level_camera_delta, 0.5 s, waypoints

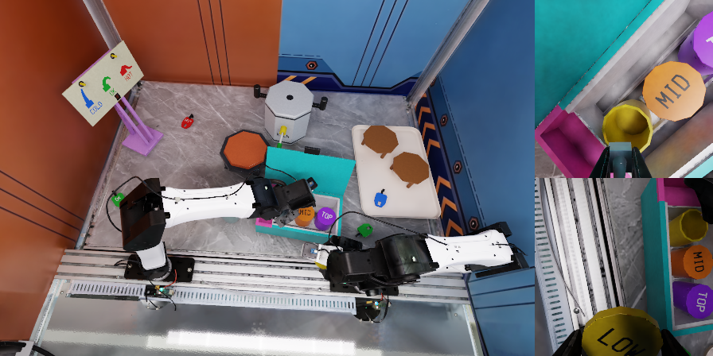R 164 745 160, -39 88 28, 23 -20 95, 58. L 67 798 325, 24 89 38, 56 19 -80, 17. Camera 913, 2 89 46, 100 -2 0

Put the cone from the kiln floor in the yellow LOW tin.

R500500500500500500497 L511528508501500498497
